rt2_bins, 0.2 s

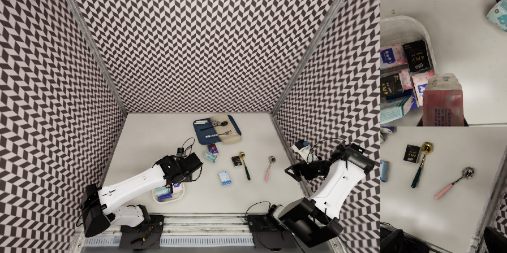R 183 -395 233, 44 20 -88, 38 -92 -2, 89. L 185 111 160, 39 -5 -92, -1 -100 5, 17. Camera -113 69 885, 63 0 -77, 0 -100 -1

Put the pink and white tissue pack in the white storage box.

0 128 128 128 128 128 128 0 124 137 112 129 127 137 247
